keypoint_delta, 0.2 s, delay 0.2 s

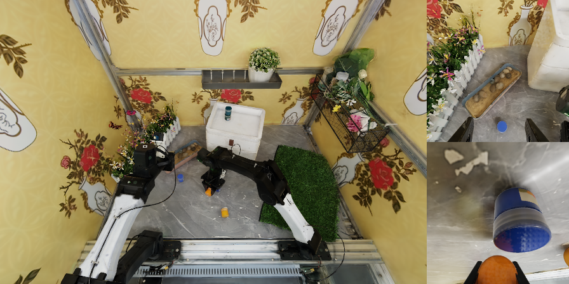R -27 831 381, -20 94 -29, 81 0 -58, 32. L -200 595 445, 13 48 87, 99 0 -14, 51. Camera 875, -1 76 65, 100 1 0

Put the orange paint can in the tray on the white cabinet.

R529352452515492610464506654 L500500500504500499496500501
